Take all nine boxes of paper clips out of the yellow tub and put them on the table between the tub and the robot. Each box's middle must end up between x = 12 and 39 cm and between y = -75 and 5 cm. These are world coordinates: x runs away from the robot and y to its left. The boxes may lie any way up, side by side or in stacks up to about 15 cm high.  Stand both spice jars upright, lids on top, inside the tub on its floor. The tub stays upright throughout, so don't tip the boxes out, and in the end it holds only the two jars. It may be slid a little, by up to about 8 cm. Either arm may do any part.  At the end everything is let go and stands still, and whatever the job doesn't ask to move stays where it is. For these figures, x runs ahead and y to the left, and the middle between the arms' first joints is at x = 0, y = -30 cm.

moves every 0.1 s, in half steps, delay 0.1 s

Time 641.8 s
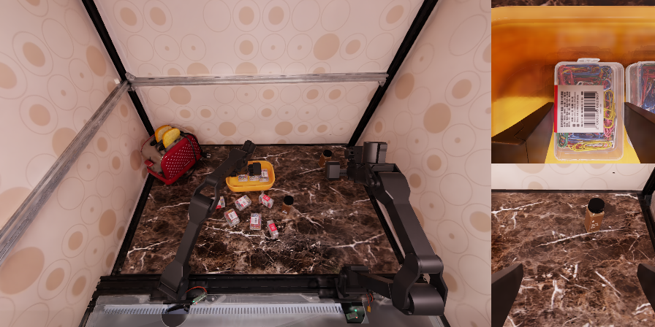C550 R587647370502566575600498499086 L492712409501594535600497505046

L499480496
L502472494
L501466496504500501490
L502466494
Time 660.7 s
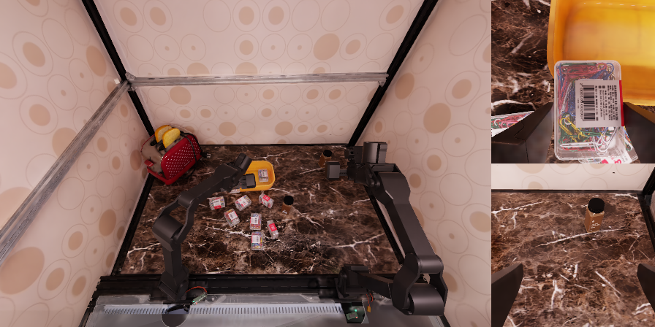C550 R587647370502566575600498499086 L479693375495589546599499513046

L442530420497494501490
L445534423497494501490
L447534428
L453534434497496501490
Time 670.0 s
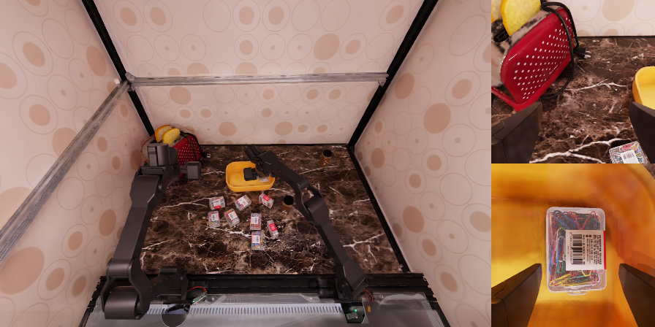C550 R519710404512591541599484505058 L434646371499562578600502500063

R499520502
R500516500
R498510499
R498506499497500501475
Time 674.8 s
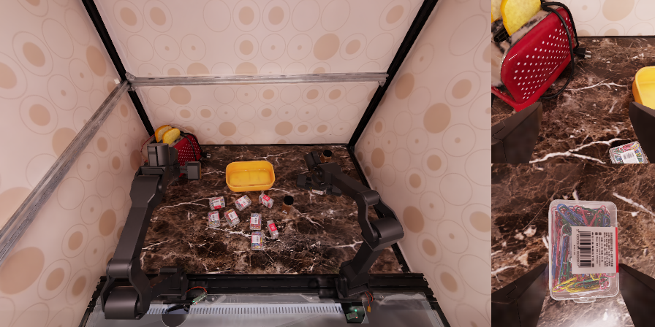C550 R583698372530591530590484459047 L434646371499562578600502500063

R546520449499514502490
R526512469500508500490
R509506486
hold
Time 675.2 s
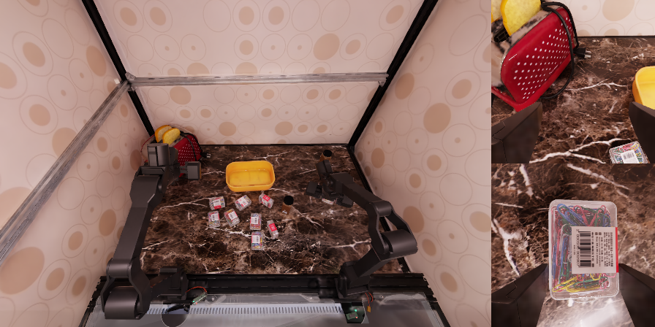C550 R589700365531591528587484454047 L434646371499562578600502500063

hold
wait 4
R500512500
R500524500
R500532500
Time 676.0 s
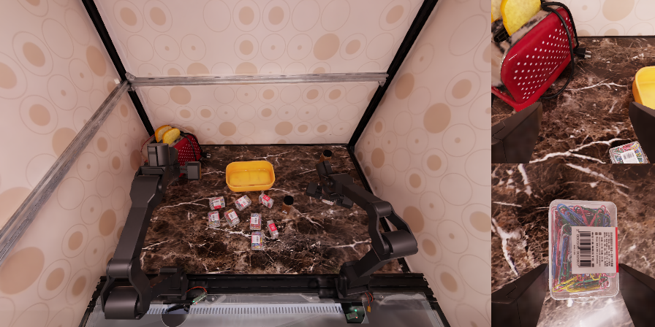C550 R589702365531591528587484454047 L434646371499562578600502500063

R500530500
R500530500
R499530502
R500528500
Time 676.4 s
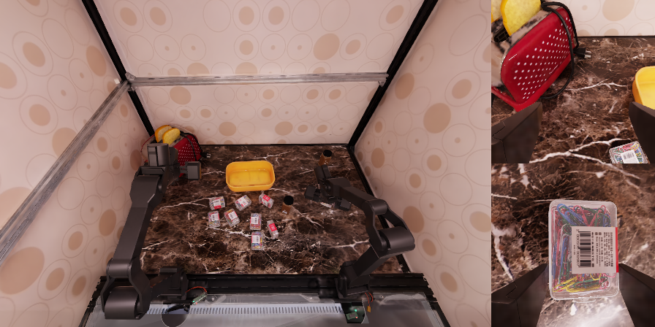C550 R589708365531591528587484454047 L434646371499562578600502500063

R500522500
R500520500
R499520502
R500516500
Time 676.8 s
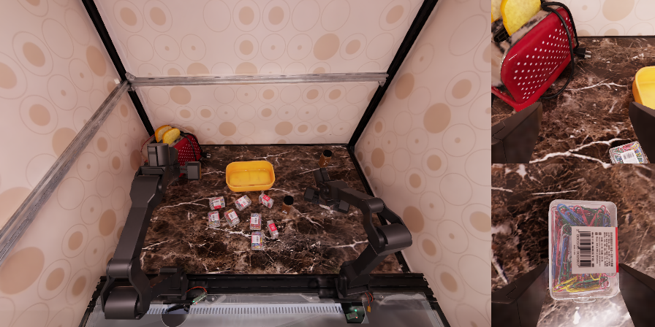C550 R589712365531591528587484454047 L434646371499562578600502500063

R500508500
R500506500
R500504500499500502516
R500504500499500502516
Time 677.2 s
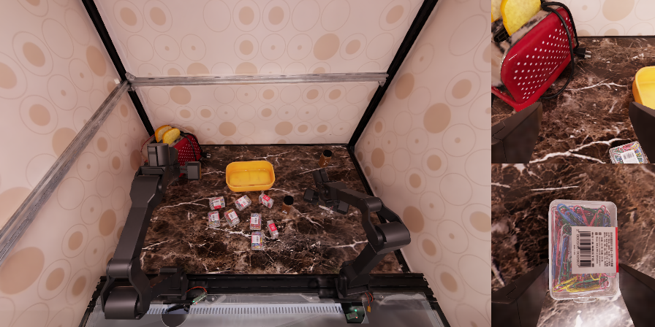C550 R589714365531591528587484454049 L434646371499562578600502500063

R499496502500500500514
R501496498
R500484500
R500474500
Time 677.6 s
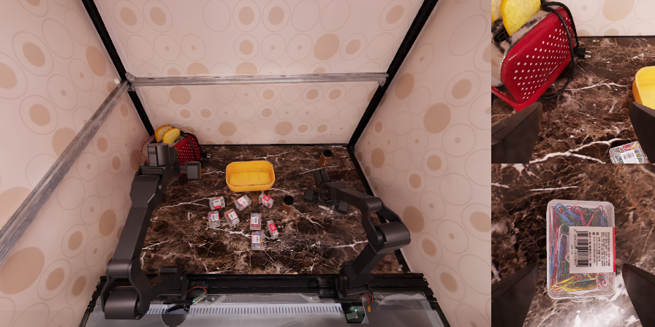C550 R589712365531591527587484453063 L434646371499562578600502500063

R499480502
R500482500
R500476500
R500474500
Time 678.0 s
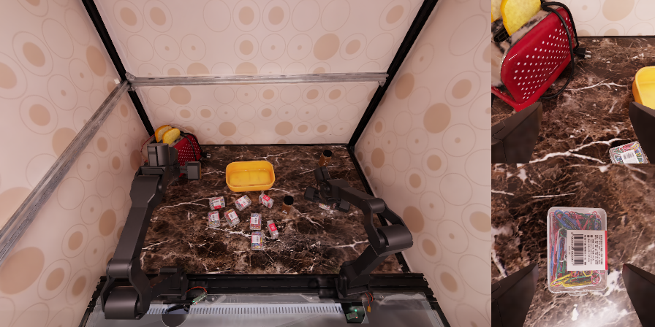C550 R589708365531591527587484453063 L434646371499563578600502500063

R500486500
hold
hold
hold
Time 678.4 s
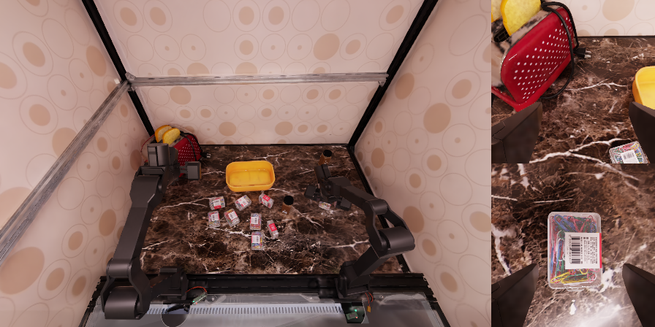C550 R589706365531591528587484453063 L434646371499563578600502500063

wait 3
R501498504
R501490520504500501500
R500482540506500502500
R502474558508500501500
R505466576511500500500
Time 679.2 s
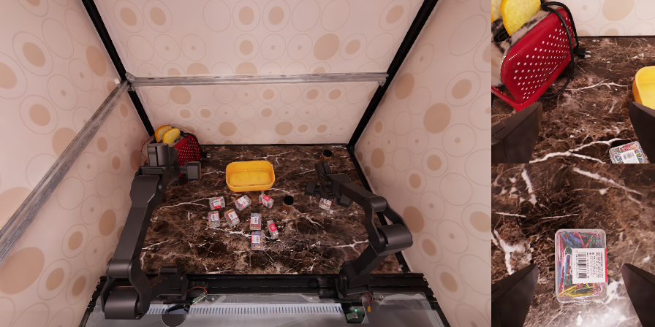C550 R589703372531590531587487452063 L434646371499563578600502500063

R507462586511500500500
R511456593513502500500
R514454598515502501500
R515456599515500501500
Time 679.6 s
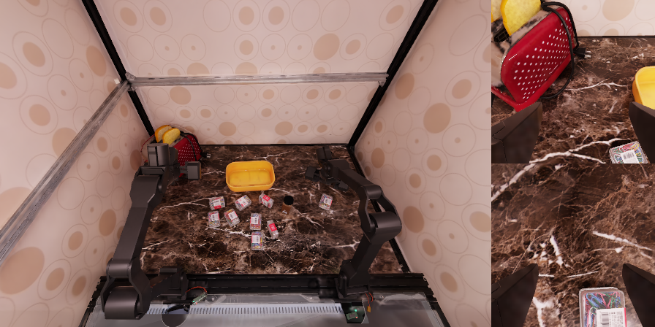C550 R591696391531587538586491450063 L434646371499563578600502500063

R522456599515502499500
R526458594515502499500
R526460588515502499500
R525464579513500498500
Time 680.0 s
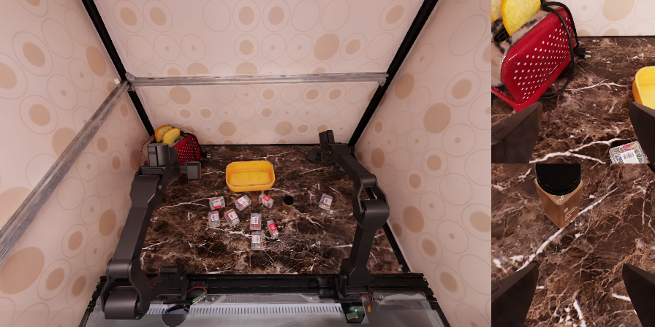C550 R596688410531583546586496448063 L434646371499563578600502500063

R524472568511500498500
R522474557511500500500
R518480545509500499500
R514486531507500498500
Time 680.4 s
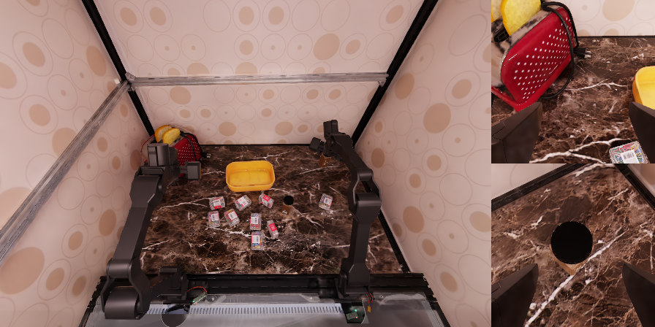C550 R600683423532579552585500448063 L434646371499563578600502500063

R510492519
R504496508
hold
hold
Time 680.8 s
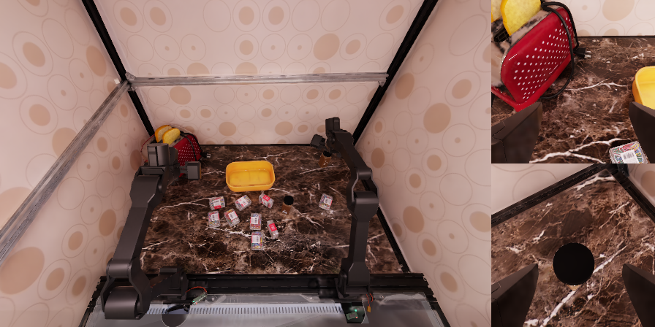C550 R602682425533578553585500448063 L434646371499563578600502500063

hold
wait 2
R501512504
R500520511
R503528516
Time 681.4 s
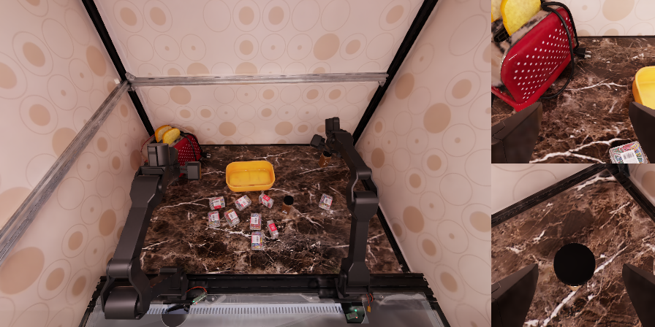C550 R602684426533578554585500448063 L434646371499563578600502500063

R503528516
R503518510
R504516508
R503522510
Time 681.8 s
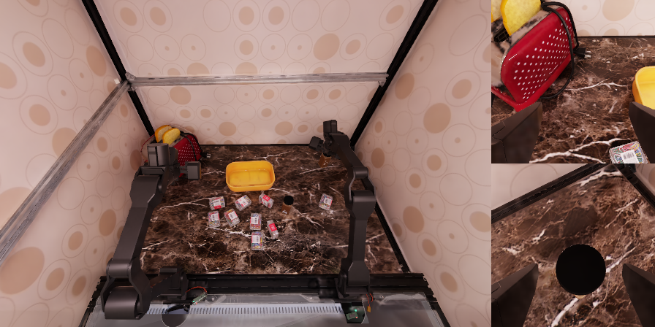C550 R602688428533578553585500448063 L434646371499563578600502500063

R507528511
R504520506
R503512503
R501508503500500500464
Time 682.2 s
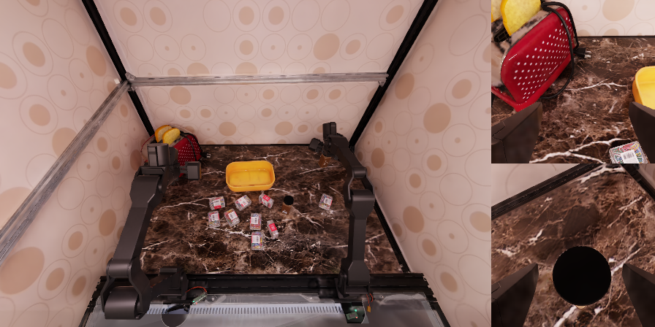C550 R603693429533578553585500448063 L434646371499563578600502500063

R499502502500500500464
R498500499500500500478
R500502500500500500489
R500498500502500501489
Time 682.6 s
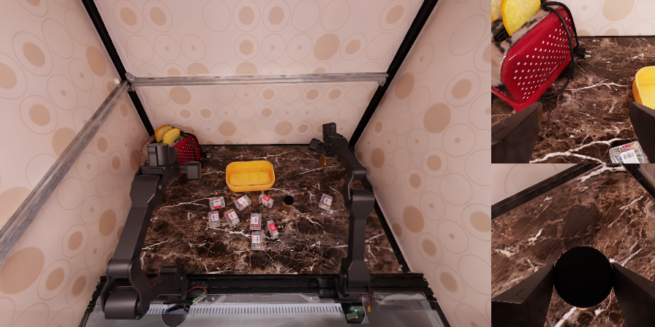C550 R603693429533578553585500448039 L434646371499563578600502500063

R500500500500500500489
R500492500
R498486499
R499476497
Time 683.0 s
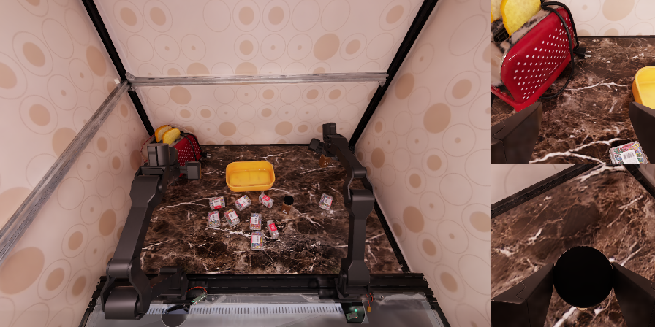C550 R603692429533579553585499448039 L434646371499563578600502500063

R499466496
R496464494
R496466492
R496466494
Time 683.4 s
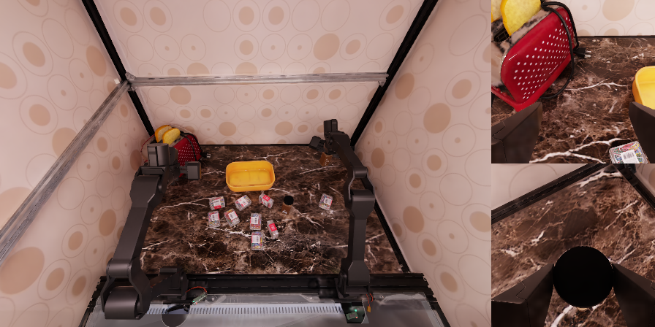C550 R602687428532579553586499448039 L434646371499563578600502500063

R498468495
R498466495
R498470493
R497480497
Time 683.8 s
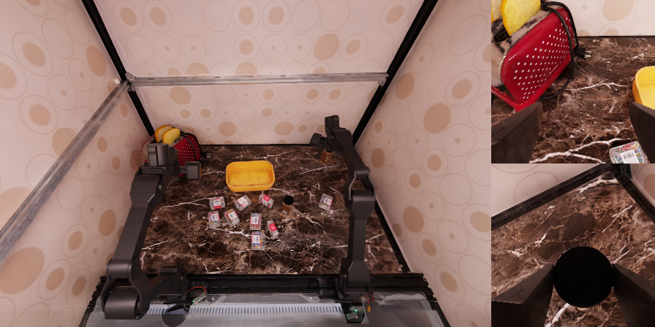C550 R602681427532579553586499448039 L434646371499563578600502500063

R500490500
R500496500
hold
hold
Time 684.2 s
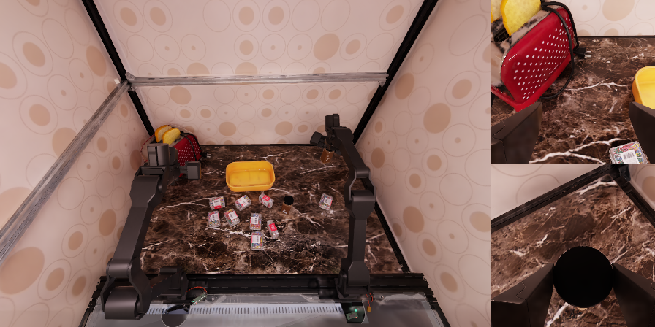C550 R601681427532579553586499448039 L434646371499563578600502500063

R502496501
hold
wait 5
R473498503499492502490
R410492508500472500490
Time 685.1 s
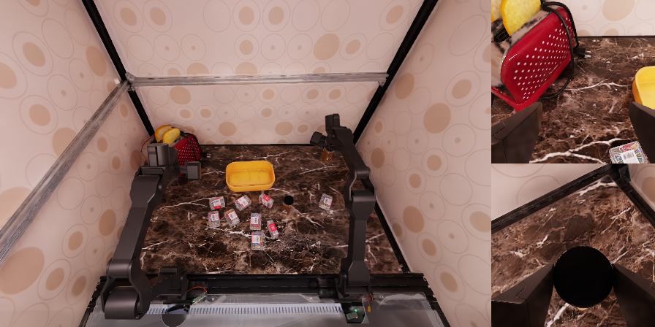C550 R601680427532578553586500449039 L434646371499563578600502500063

R321486508498444499490
R245482489498422499490
R202472461500408500490
R189470426503400499490
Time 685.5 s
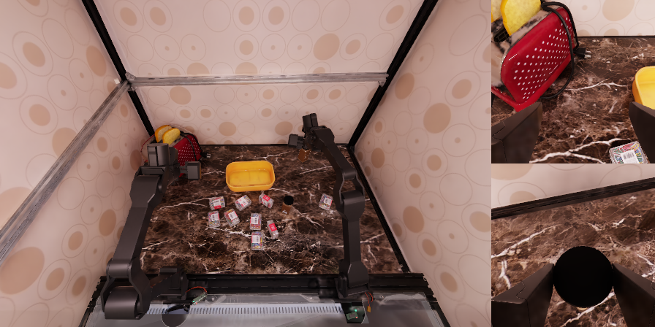C550 R555676425503579562600500495039 L434646371499563578600502500063

R206470396504402499490
R248472380504412499490
R310476389504432499490
R388482426504458499490
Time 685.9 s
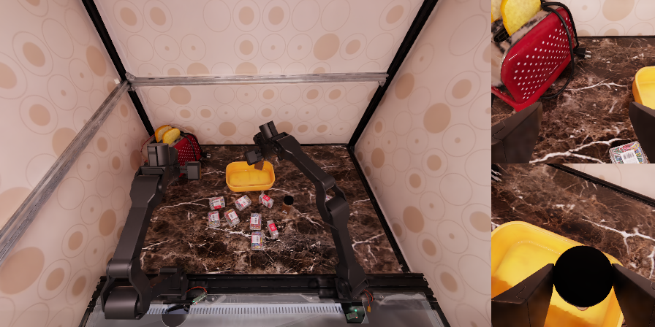C550 R507671405469577555587501549039 L434646371499562578600502500063

R456492469502482501490
R495500496
hold
hold
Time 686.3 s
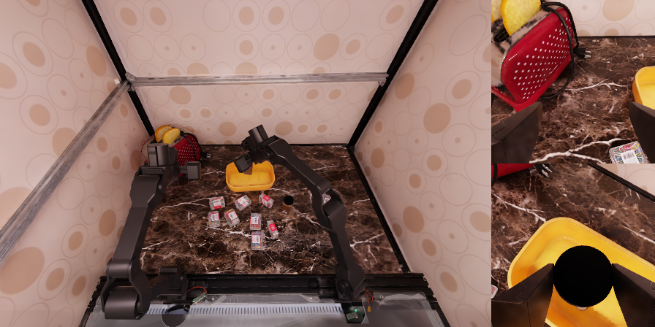C550 R498670399462577551580500560039 L434646371499562578600502500063

hold
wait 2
R499512504
R497526503
R496530505498500499490
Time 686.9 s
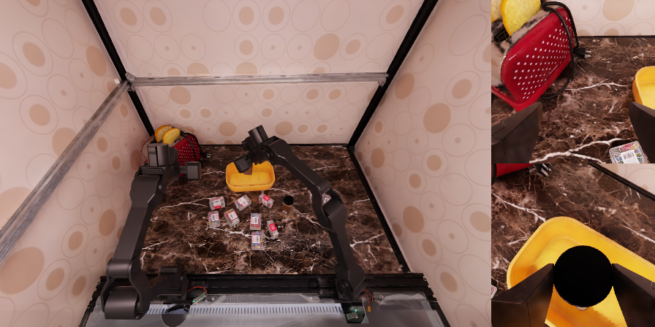C550 R498672399462577551580500560039 L434646371499563578600502500063

R495530502
R495518502
R497522503
R497524503498500499490
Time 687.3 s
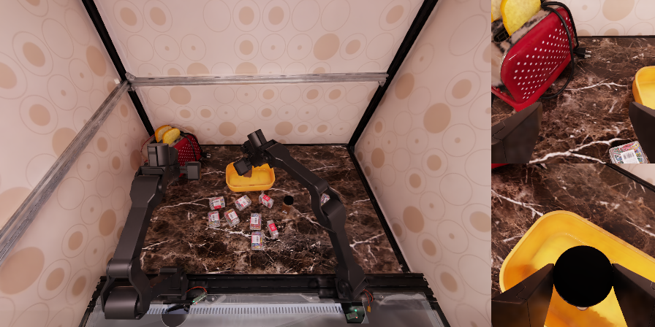C550 R497676400462577551580500560039 L434646371499563578600502500063

R498528506
R496526505
R495520502
R497522503
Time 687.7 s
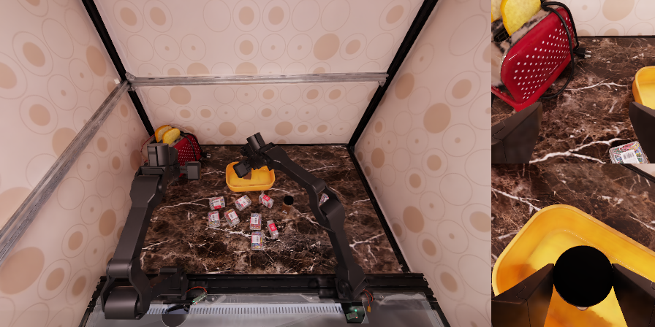C550 R497681401462578550580500560039 L434646371499563578600502500063

R497524503
R496528505
R497530503
R497526503
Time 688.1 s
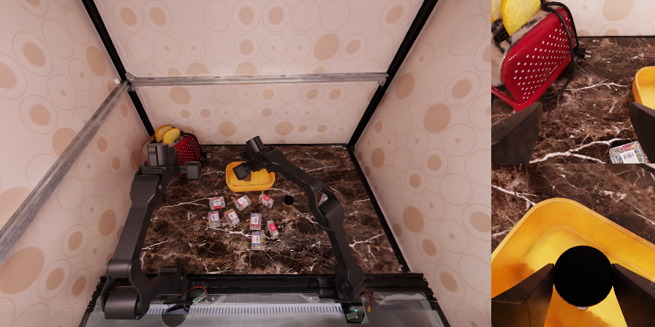C550 R496687401462578550580500560039 L434646371499563578600502500063

R499516502
R498514499
R499518502
R499514502
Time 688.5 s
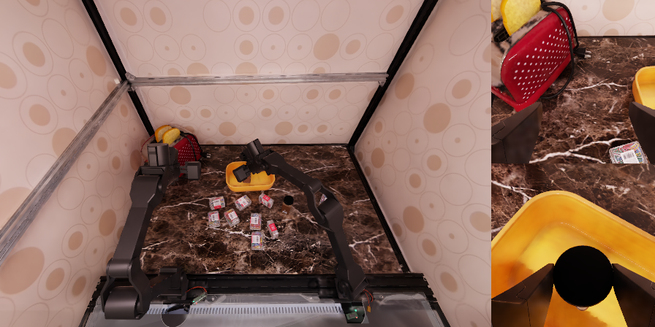C550 R496691402462578550580500560039 L434646371499563578600502500063

R500508500
R498504499
R500502500500500500526
R498500499500500500526
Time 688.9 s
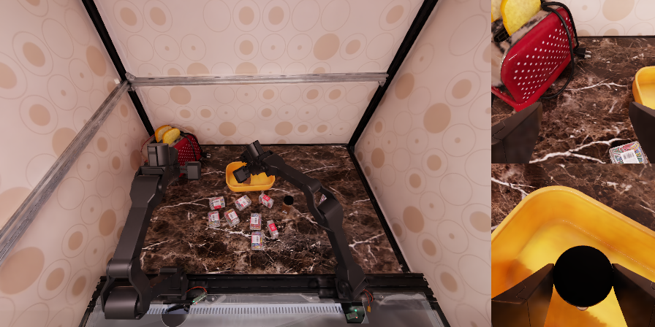C550 R496692402462578550580500560045 L434646371499563578600502500063

R498498499500500500519
R501500498
R501486496
R505480493
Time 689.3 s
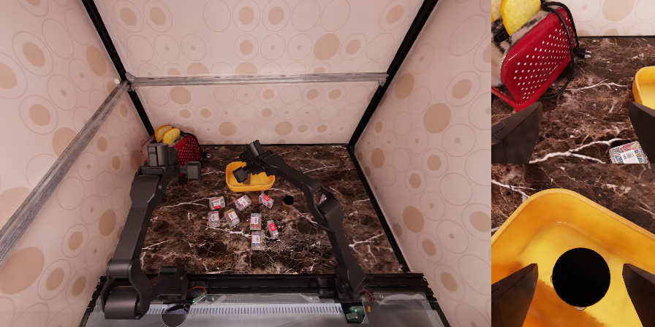C550 R496691402462578550580500560063 L434646371499563578600502500063

R504480495
R505480493
R506478489
R508476488
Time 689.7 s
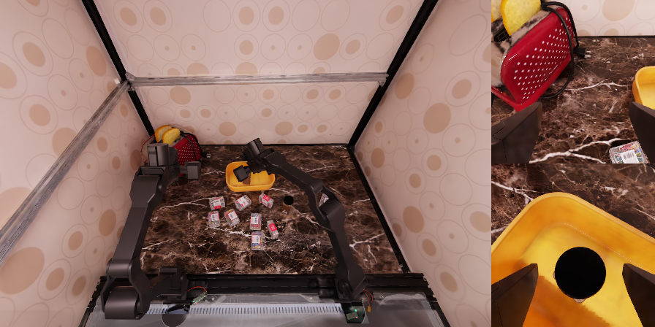C550 R497687400462578550580500560063 L434646371499563578600502500063

R506486494
R501496496
hold
hold
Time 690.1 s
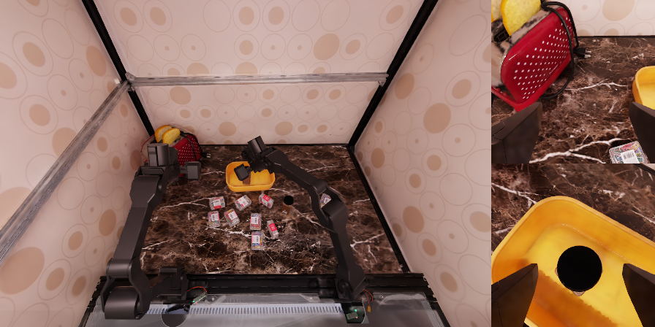C550 R498684399462578550580500560063 L434646371499563578600502500063

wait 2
R506500496498502499500
R520496480494510500500
R540496459490522498500
R558492438485532499500
R576494425484540498500
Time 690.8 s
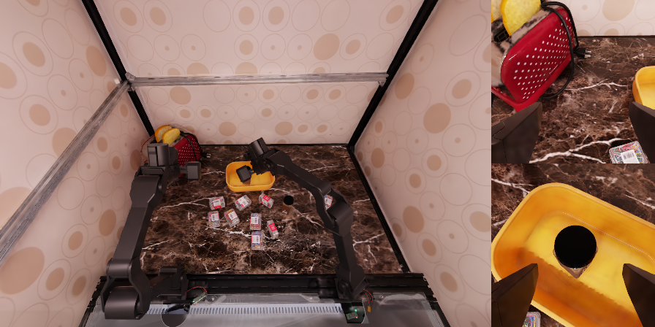C550 R504683392469581550587503549063 L434646371499563578600502500063

R589496411484546498500
R597502401486548497500
R605506397488548498500
R604510401491548497500
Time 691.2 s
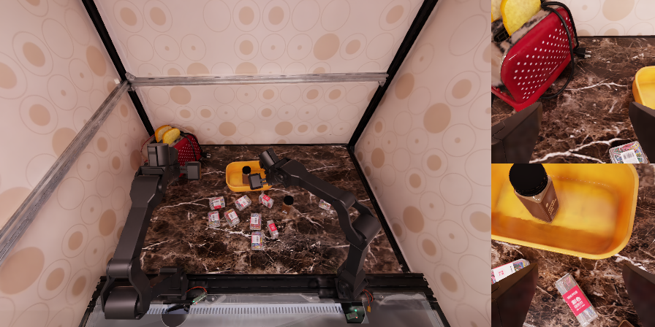C550 R523681373488586549598503518063 L434646371499563578600502500063

R598514412493544495500
R584514426497536497500
R563514442499526497500
R540508466501516498500
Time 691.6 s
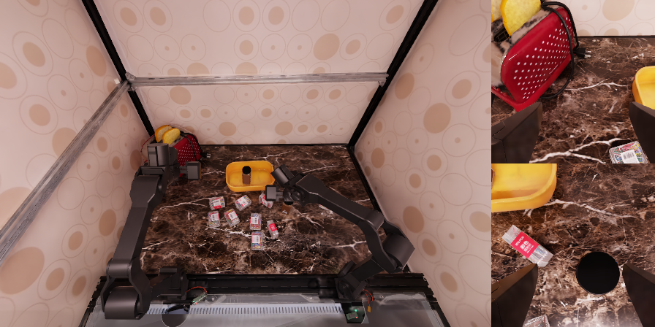C550 R541683358503587549600501492063 L434646371499563578600502500063

R516504485501506498500
R503500497
hold
hold
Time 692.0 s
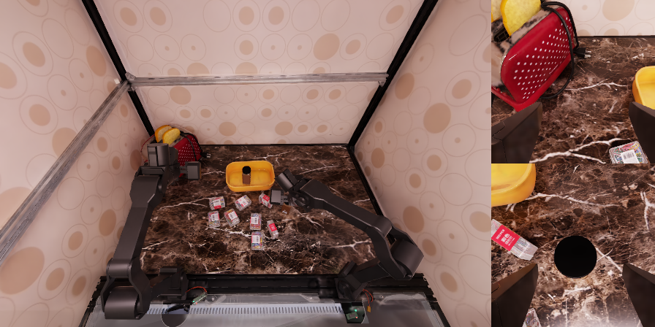C550 R543683356505587549599500489063 L434646371499563578600502500063

hold
R498510506
R498522512
R497526514
R497524514
R498526510
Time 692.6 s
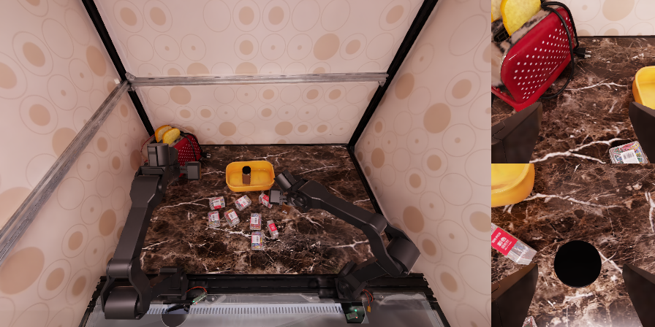C550 R542688359505587549599500489063 L434646371499563578600502500063

R499528508
R499526508
R501520504
R499512502
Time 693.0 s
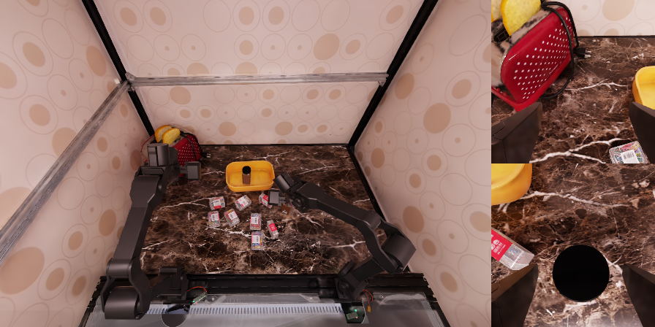C550 R542693360505587549599500489063 L434646371499563578600502500063

R499506502500500500464
R499502502500500500464
R500500500500500500477
R502500501500500500488
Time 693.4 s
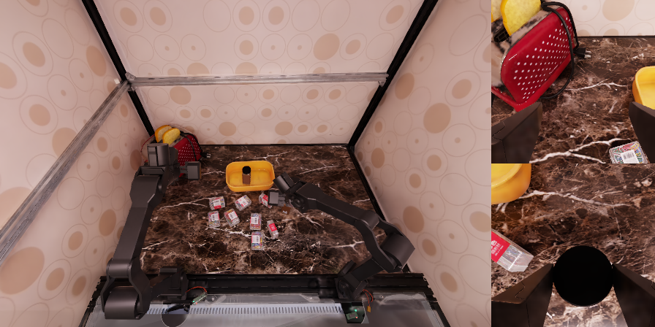C550 R542693360505587549599500489039 L434646371499563578600502500063

R500500500500500500488
R501500498500500500488
R500492500
R500486500
R501476498
R499472496
